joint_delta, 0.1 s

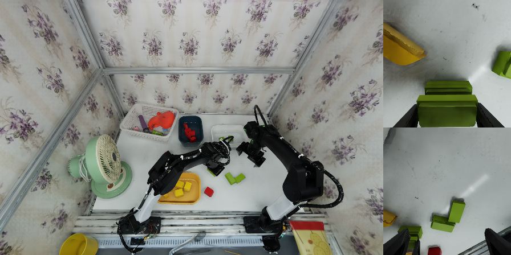R joints 8 97 79 -74 1 57, 289 -254 125, -1 0 -100, -73 -69 1, 89. L joints -55 124 99 -52 0 -7, 276 -73 48, 14 -15 -98, -73 -68 0, 63. Camera -123 64 889, 64 -1 -77, -1 -100 1

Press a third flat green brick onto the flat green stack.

R500500500500500500501 L498500495506498497459
